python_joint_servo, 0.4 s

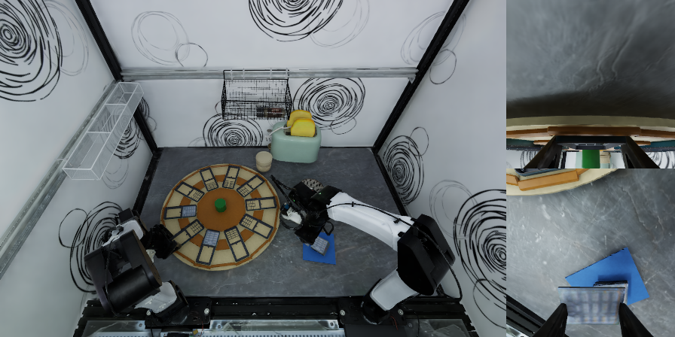R joints 40 93 66 -61 -1 -14, 225 -122 98, 4 2 -100, 79 -61 1, 51. L joints 33 84 38 -41 28 -99, 224 365 40, 32 -36 -88, 73 68 -1, 53. Camera -123 66 885, 64 0 -77, 0 -100 0
right.servo_j([0.693, 1.614, 1.150, -1.068, -0.011, -0.238])
right.gripper.move(0.051)
left.servo_j([0.576, 1.460, 0.656, -0.712, 0.488, -1.731])
left.gripper.move(0.053)

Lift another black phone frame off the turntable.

right.servo_j([0.776, 1.691, 1.245, -1.132, -0.015, 0.249])
right.gripper.move(0.046)
left.servo_j([0.451, 1.337, 0.755, -0.918, 0.486, -1.746])
left.gripper.move(0.042)
